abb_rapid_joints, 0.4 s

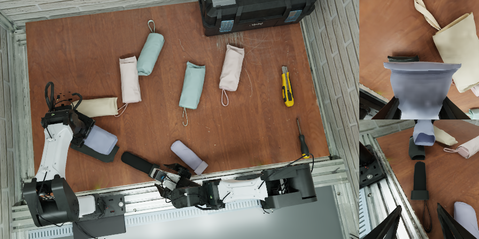R joints 90 88 32 12 27 22, 74 56 71, 44 65 -63, 83 -56 0, 70. L joints 1 91 60 -58 0 -54, 266 307 77, 0 0 -100, 81 -58 0, 53. Camera 67 4 1193, 17 -3 -98, -15 -99 1
T_ROB_R: MoveAbsJ [90.3,88.4,32.4,12.1,26.6,22.0], vmax, fine, tool0;
T_ROB_R: g_MoveTo 69.6;
T_ROB_L: MoveAbsJ [0.8,91.5,59.7,-58.1,-0.3,-53.9], vmax, fine, tool0;
T_ROB_L: g_MoveTo 53.0;

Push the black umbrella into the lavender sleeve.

T_ROB_R: MoveAbsJ [88.2,93.6,33.9,16.6,25.4,20.8], vmax, fine, tool0;
T_ROB_R: g_MoveTo 70.1;
T_ROB_L: g_MoveTo 43.2;
